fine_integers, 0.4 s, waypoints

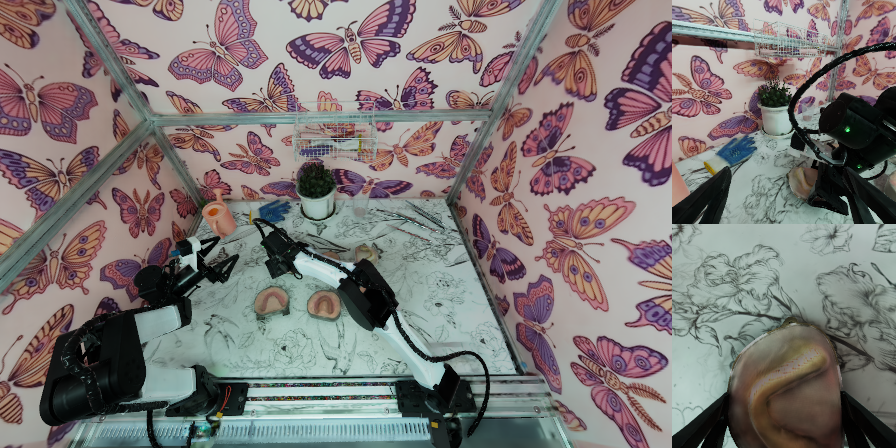R 408 143 27, 47 28 -84, 50 -86 0, 89. L 350 282 209, 75 -66 5, -66 -75 -1, 95. Camera -49 -48 798, 64 0 -77, -1 -100 -1
40778,14315,2668,-27739,-7480,-8274,8888,34960,28212,20938,17499,-6629,18493,9493

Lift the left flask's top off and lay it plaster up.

40518,14612,2679,-27688,-7678,-8624,6038,35034,28502,20474,17775,-6160,18113,9540
